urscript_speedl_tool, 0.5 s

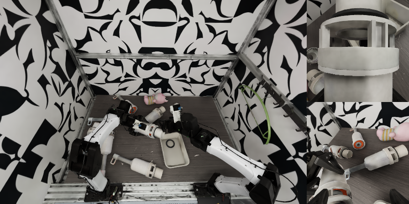R 93 637 411, -59 45 67, 81 34 48, 81. L -28 719 400, 78 62 0, -33 42 -85, 72. Camera 900, 3 76 65, 100 -4 0

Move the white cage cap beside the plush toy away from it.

speedl(in_tool([0.024, 0.105, 0.090, -0.41, -0.09, 0.20]), a=5) # right
rq_move(17) # right
speedl(in_tool([-0.023, 0.080, 0.069, -0.38, -0.18, -0.15]), a=5) # left
rq_move(88) # left
